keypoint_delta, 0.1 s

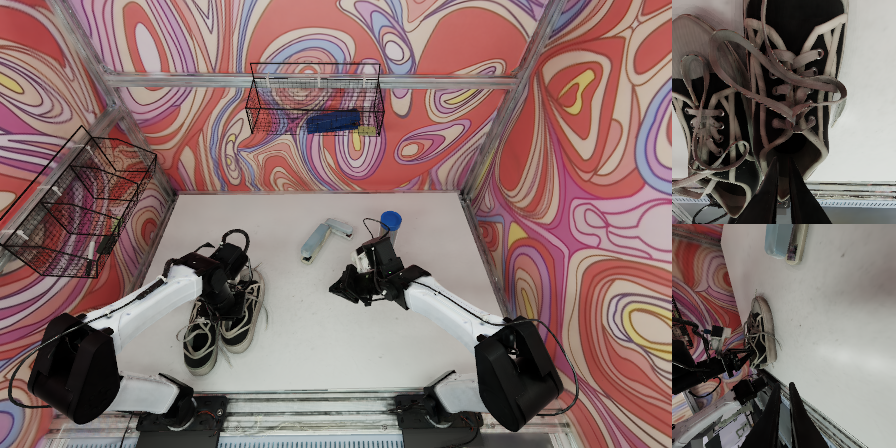R -3 733 374, -74 65 19, 63 76 -14, 8. L -277 790 325, -3 100 1, 100 3 2, 9. Camera 873, 0 78 63, 100 0 0

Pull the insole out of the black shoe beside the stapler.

R500500500503503500497496501 L501525499518499496498501497
